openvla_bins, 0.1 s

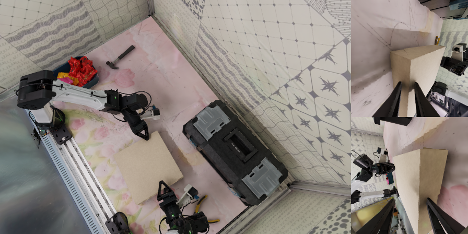R -46 288 796, -35 -63 70, 23 66 71, 65. L -136 89 891, 45 78 43, 36 28 -89, 27. Camera 938, 1 -26 -96

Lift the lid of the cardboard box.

124 118 113 114 134 126 179 128 128 128 127 128 128 72
